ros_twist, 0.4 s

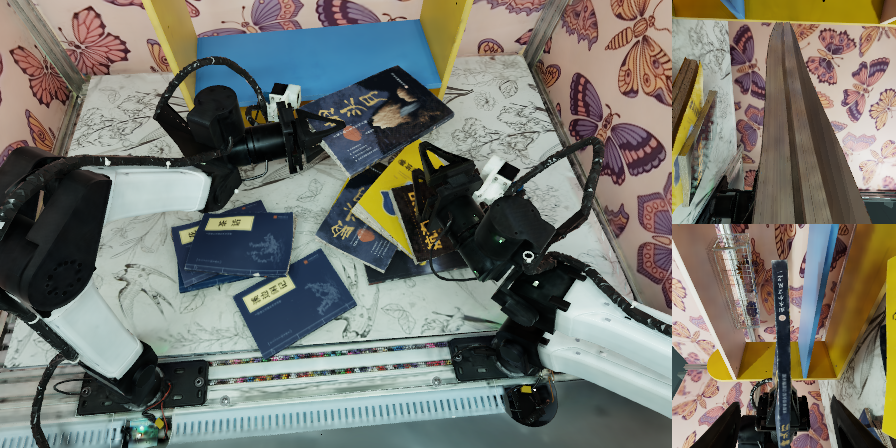R 251 -160 219, 94 34 -1, -1 -1 -100, 65. L 328 -38 220, 17 -99 -1, 2 -1 100, 13. Camera -115 2 710, 49 -4 -87, -8 -100 0

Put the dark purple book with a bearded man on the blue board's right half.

right_twist: {linear: {x: 0.065, y: 0.029, z: -0.010}, angular: {x: -0.03, y: 0.02, z: 0.02}}
right_gripper: {position: 0.066}
left_twist: {linear: {x: 0.001, y: 0.000, z: 0.002}, angular: {x: -0.01, y: -0.01, z: -0.01}}
left_gripper: {position: 0.000}
